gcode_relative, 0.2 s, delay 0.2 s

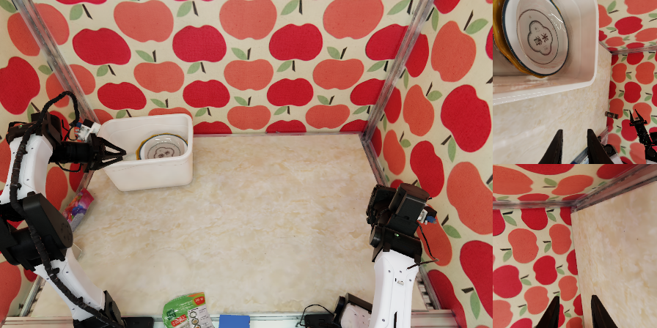R 288 -413 220, 86 -22 -46, -45 11 -89, 32. L 412 318 253, 42 -70 -57, 8 -60 80, 26. Camera -140 -54 858, 64 0 -76, -1 -100 -1

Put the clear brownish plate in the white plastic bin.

M2
